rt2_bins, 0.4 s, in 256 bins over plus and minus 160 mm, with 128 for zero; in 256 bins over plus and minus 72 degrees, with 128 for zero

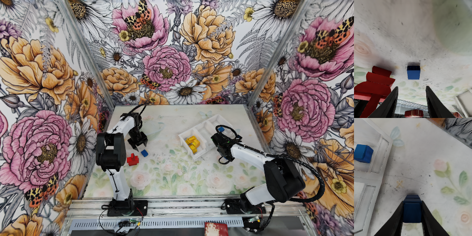R 283 -275 61, 38 -43 -82, -75 -67 1, 31. L 320 271 65, -17 -13 -98, 64 -77 -1, 50. Camera -136 54 887, 65 -1 -76, -2 -100 0

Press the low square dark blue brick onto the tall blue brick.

0 127 127 123 127 130 128 200 128 128 128 128 128 128 118
